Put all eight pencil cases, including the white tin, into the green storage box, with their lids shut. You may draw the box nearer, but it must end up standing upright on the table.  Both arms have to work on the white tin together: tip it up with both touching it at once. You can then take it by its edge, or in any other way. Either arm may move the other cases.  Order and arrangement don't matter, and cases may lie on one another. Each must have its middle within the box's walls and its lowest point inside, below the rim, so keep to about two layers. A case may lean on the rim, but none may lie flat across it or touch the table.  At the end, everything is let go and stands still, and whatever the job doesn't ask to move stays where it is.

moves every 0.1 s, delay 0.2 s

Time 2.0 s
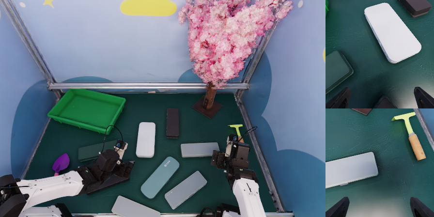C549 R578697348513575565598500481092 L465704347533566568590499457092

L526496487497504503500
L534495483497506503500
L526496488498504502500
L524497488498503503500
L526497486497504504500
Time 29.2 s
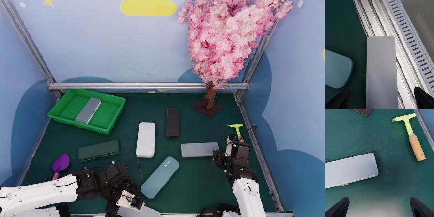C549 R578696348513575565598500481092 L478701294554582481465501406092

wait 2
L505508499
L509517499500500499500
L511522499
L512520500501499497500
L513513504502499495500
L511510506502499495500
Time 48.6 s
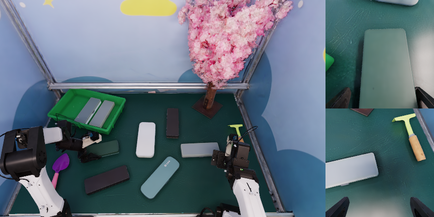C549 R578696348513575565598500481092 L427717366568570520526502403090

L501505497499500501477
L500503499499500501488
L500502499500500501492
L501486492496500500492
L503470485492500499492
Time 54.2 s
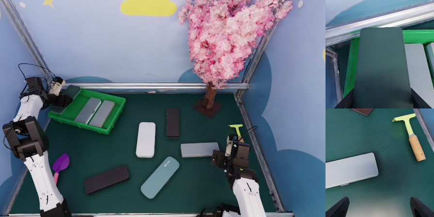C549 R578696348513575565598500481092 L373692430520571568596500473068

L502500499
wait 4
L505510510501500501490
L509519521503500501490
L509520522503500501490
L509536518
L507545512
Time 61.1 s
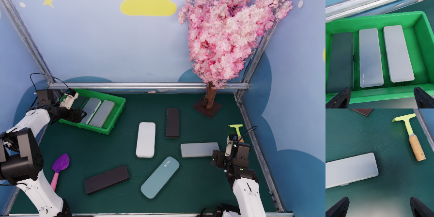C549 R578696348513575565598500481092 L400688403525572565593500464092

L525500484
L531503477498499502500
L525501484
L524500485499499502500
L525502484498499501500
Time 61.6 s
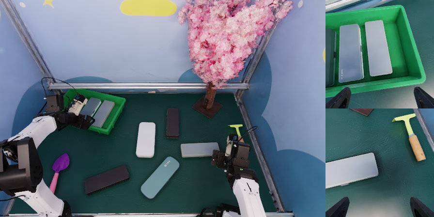C549 R578696348513575565598500481092 L412688394527573562591500460092

L530506477497499501500
L524504483
L523503483
L524504483499498502500
L529505478498498502500
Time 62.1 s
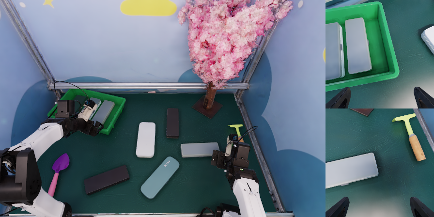C549 R578696348513575565598500481092 L424688386530574560590500456092

L523503485
L521503486499498501500
L523505484498497502500
L529507478498498502500
L523505484
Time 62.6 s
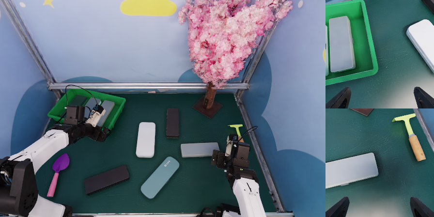C549 R578696348513575565598500481092 L435689378531575558589499454092

L520505484499497501500
L521505484499496502500
L529507479499498502500
L521504485
L519505486499496501500
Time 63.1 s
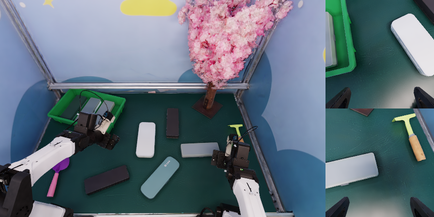C549 R578696348513575565598500481092 L447691370533577555587499450092

L521506485499496502500
L529507479499498502500
L521506485
L518506487499496502500
L520507486498496503500
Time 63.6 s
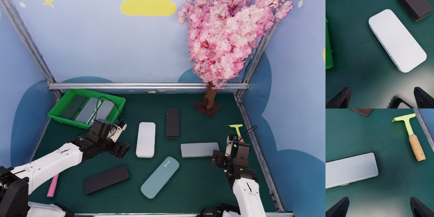C549 R578696348513575565598500481092 L460693361535578552584498446092

L529510480498497504500
L521510485497497504500
L520512488498496504500
L522512489499496503500
L532511486500498503500
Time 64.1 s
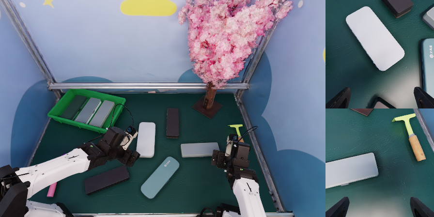C549 R578696348513575565598500481092 L471694353537579549582498443092

L527507491
L526505492501496501500
L528502490501496501500
L534504484501498502500
L527503489501498502500
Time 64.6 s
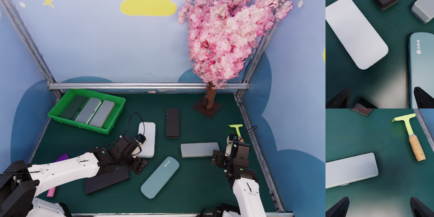C549 R578696348513575565598500481092 L481698345536581546580498440092

L524505489501497503500
L522506490501497503500
L524507488501497504500
L522507488501498504500
L515506494501497504500
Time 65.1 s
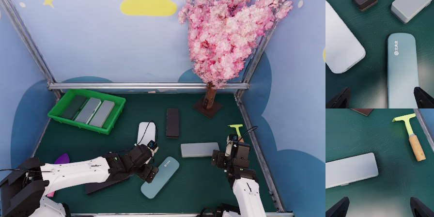C549 R578696348513575565598500481092 L493699337539581544577497437092

L511506497501497504500
L509506498501497504500
L509506497502498504500
L508506497502498503500
L508506498502498503500
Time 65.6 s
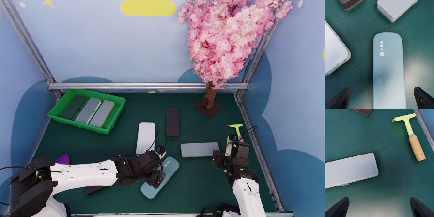C549 R578696348513575565598500481092 L500700333539582542576497435092

L508506500502498503500
L509505500502498503500
L509504501502498503500
L506503502502498502500
L504503503503497503500
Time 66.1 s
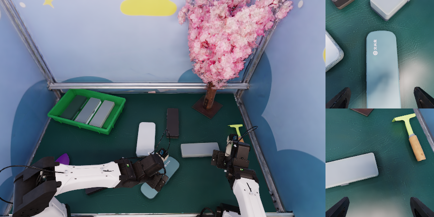C549 R578696348513575565598500481092 L502701330540582541575497434092

L502504503503497503500
L502504503502497503500
L502504504502497503500
L501504504502497503500
L500504503502497503500
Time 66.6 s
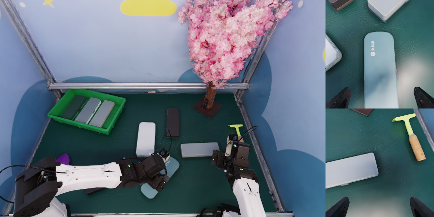C549 R578696348513575565598500481092 L503701330540582541575497434092

L499503502501498502500
L499501501
hold
hold
hold
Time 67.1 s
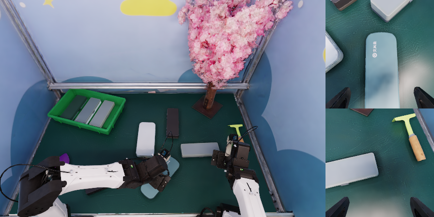C549 R578696348513575565598500481092 L503702331537582543576500436092

hold
L503511504
L506522509501500499500
L508531509
L508533507501501497500
L503534504
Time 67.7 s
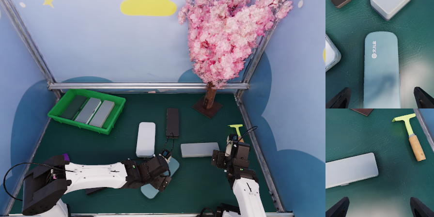C549 R578696348513575565598500481092 L505706332536583543577500436092

L500535501501501498500
L499525501
L499516501500501499500
L500506501
L500503501
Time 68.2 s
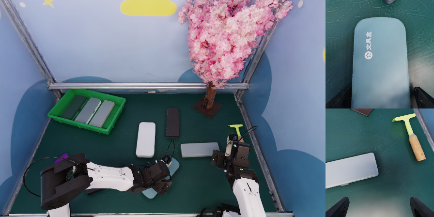C549 R578696348513575565598500481092 L506718332536583543577500436092

L498504500
L497505500
L497505500
L497505500
L496505499
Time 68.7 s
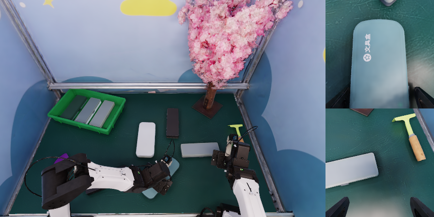C549 R578696348513575565598500481092 L506718332537582544577499436092

L496505499
L497504499
L497503499
L497503499
L497503498499500501474
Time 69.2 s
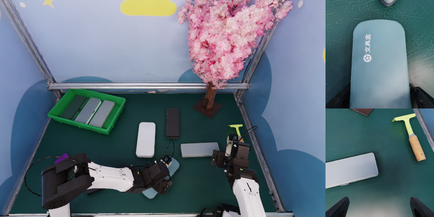C549 R578696348513575565598500481092 L506718333538581544576499435092

L497503498499500501474
L498503497499500501486
L498503497499500501492
L498503497499500501492
L498503497499500501492
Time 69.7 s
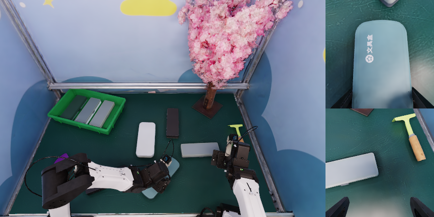C549 R578696348513575565598500481092 L506718333538581544576500435075

L498503497
L498503497
L491487495499500503490
L485471492500500505490
L484447499500500504490
L488428508500500501490
L491429522502499496490
L488438533503498494490
L480455534503498496490
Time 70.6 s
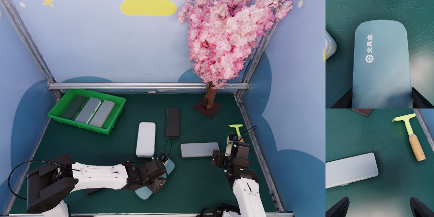C549 R578696348513575565598500481092 L500709331532586540576502435075

L478467533503499497490
L480467534505500495490
L481466537507500493490
L480466539508499493490
L479470538508499494490
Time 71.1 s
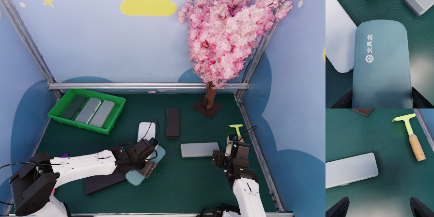C549 R578696348513575565598500481092 L488701343529587540580500440075

L479471539508499494490
L488472529508501495490
L488473530508501495490
L487473533507500496490
L480473541507499496490
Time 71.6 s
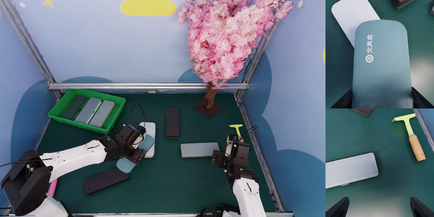C549 R578696348513575565598500481092 L477699355528587542584499445075

L487473535508499496490
L489473536508500496490
L487475536508500497490
L480474543508499497490
L485474537508499497490
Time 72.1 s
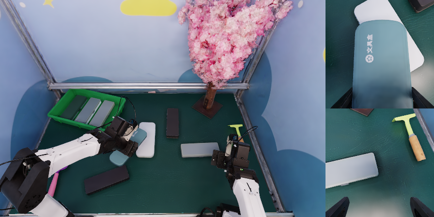C549 R578696348513575565598500481092 L467698363527587542586498449075

L486474536508500497490
L485474537508500498490
L478474543508498498490
L483475537508499498490
L483475536508499498490
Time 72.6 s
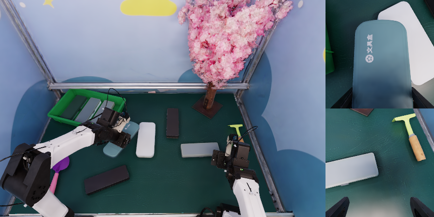C549 R578696348513575565598500481092 L457697373525587543589498454075

L482475537508500498490
L475474543509498498490
L481475537509499499490
L482475536509499499490
L481475537508500499490
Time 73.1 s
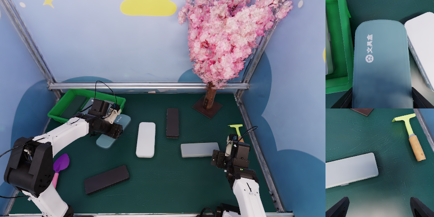C549 R578696348513575565598500481092 L446696383522587544591497459075

L474474543508498499490
L478475536508499499490
L479475535508499499490
L479476536508499499490
L473475543508498500490
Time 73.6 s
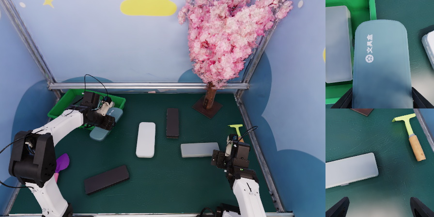C549 R578696348513575565598500481092 L436695393520587546593497464075

L478476535508499500490
L478477535508499501490
L480479533508499500490
L479479537508499500490
L479480534508499501490
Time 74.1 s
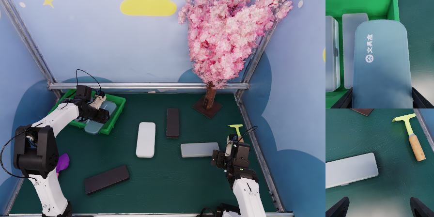C549 R578696348513575565598500481092 L427694402519586547595497468075

L483479530508500501490
L489482526508500501490
L491484523509500501490
L493485521509500501490
L492484522509500501490
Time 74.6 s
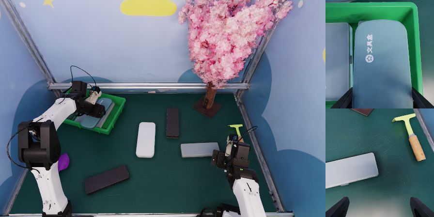C549 R578696348513575565598500481092 L421695409517586548596497472075

L492484524510500501490
L492483525511500501490
L492481526511500501490
L493479525512500501490
L494477524511500501490
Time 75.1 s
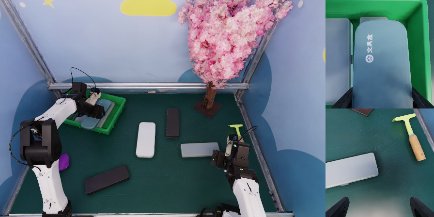C549 R578696348513575565598500481092 L419698411517587546596496473075

L495476522511501501490
L496476521511501501490
L496476520510501501490
L496476520510501501490
L497479517509501501490
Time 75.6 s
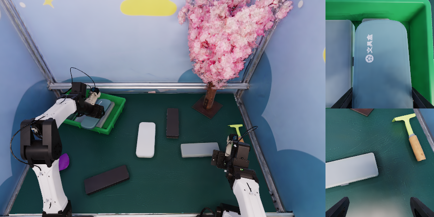C549 R578696348513575565598500481092 L418698412516586548596497473075

L498487511506501501490
L500495504
L501497501
L501498501
L500498500
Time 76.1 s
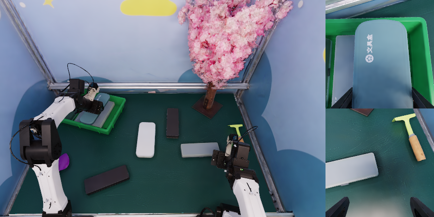C549 R578696348513575565598500481092 L417694417516583554596500472075

hold
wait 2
L506506511501501500490
L512513522503502499490
L511528523
L507543516500501500490
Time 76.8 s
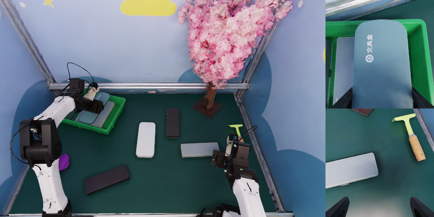C549 R578696348513575565598500481092 L417693418516582555596501472075

L506538507
L504539501498500500490
L502542497
L502536495
L502530494497500500490
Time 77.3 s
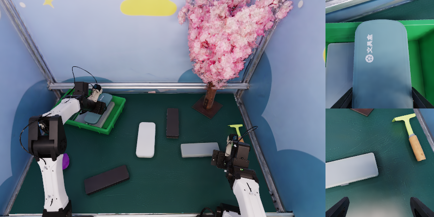C549 R578696348513575565598500481092 L418704424516581557596501471075

L503519495
L503511496
L503511495
L503512494
L503512494
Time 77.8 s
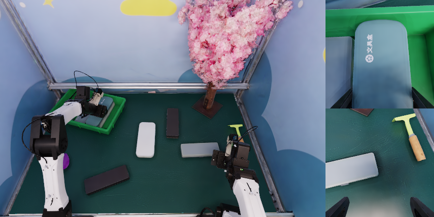C549 R578696348513575565598500481092 L418709424516581557596501472075

L503512494
L502510495497500500514
L502507496498500500511
L502507496498500500507
L502506496
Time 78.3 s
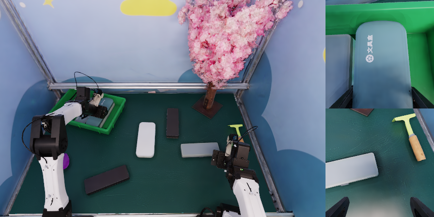C549 R578696348513575565598500481092 L418711424516581556596501471082

L501505498
L501503499
hold
hold
L500486494498500499500
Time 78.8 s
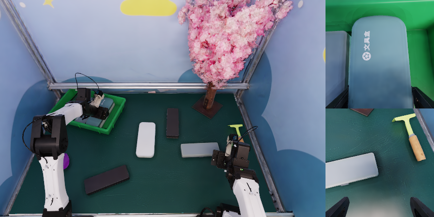C549 R578696348513575565598500481092 L418712423516582555596500471085

L500472488497500499500
L503447489
L506419495501502500500
L506419502505502500500
L522417498509506499500
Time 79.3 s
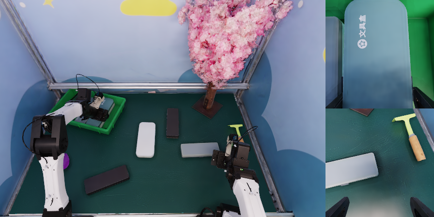C549 R578696348513575565598500481092 L418712419517586549596498471085

L536428487507510499500
L546447481505513499507
L548456481507514498507
L544464481507514498505
L526472486506509498500
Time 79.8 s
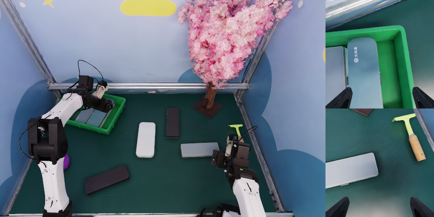C549 R578696348513575565598500481092 L430691419522583552592499462090

L526475488507509498500
L530477486507510498500
L537476482508511498500
L531472488509509498500
L531471489509510497500
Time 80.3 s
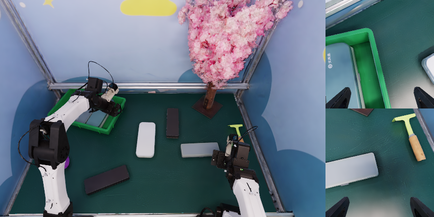C549 R578696348513575565598500481092 L444690412529582548587498450092

L531472489509510497500
L535476485508511497500
L528476488507509497500
L532476487507510497500
L532475486508510497500
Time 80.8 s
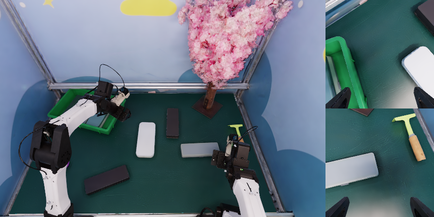C549 R578696348513575565598500481092 L457690406536581546580499439092

L536477483507511496500
L528476487507509496500
L530478488506509496500
L531481487505510497500
L536485484504511497500
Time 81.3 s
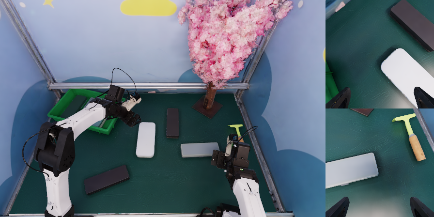C549 R578696348513575565598500481092 L471691400543580542571498430092

L530486487504509498500
L533487489505510497500
L534489491506510496500
L540491491506511495500
L532493494505509496500
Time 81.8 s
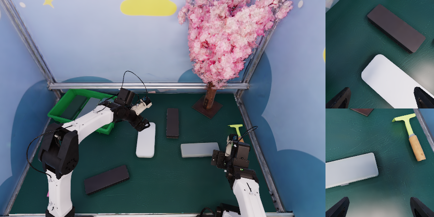C549 R578696348513575565598500481092 L482691394548580537563498422092

L534496491504510496500
L535495491504510496500
L540494489505512496500
L532491493505509496500
L535490491504510495500
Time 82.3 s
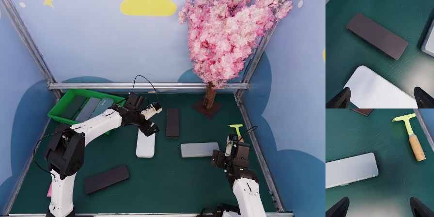C549 R578696348513575565598500481092 L496693388554578532553499415092

L536490491504510495500
L541492489504512495500
L532492492504509496500
L534493489503510496500
L535493489503510496500
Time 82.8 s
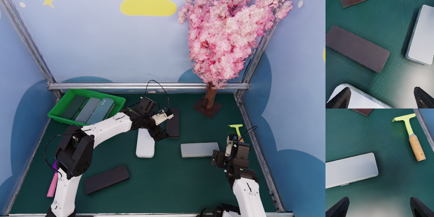C549 R578696348513575565598500481092 L510695382559576526541499409092

L541493487503512495500
L530493490502509496500
L531495487502510497500
L533495486501511497500
L539496483501512497500
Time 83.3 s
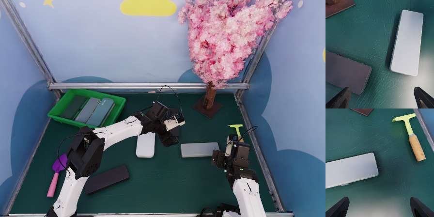C549 R578696348513575565598500481092 L523698375563575518530498405092

L539499480500513497500
L536500479500512498500
L530499483500511498500
L524497488500508498500
L518495491500507498500
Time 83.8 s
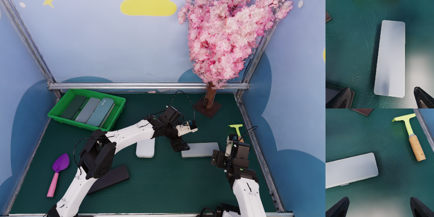C549 R578696348513575565598500481092 L537700369566574510516498401092

L515495495500505497500
L514495498501504497500
L513495499501504497500
L512494499502504497500
L512493499502504497500
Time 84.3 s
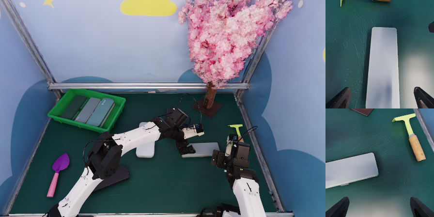C549 R578696348513575565598500481092 L544702366568573506510498401092

L512493499502503497500
L512493500501503497500
L508493500501503497500
L505493500501502498500
L503492500
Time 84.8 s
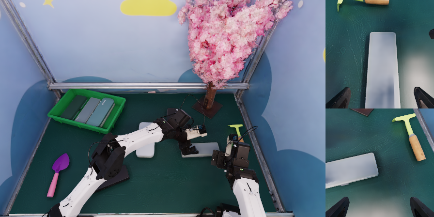C549 R578696348513575565598500481092 L547703366569572505508499400092

L503492500
L503492500
L503492500
L503492500
L502494500
L501498499
L500500499
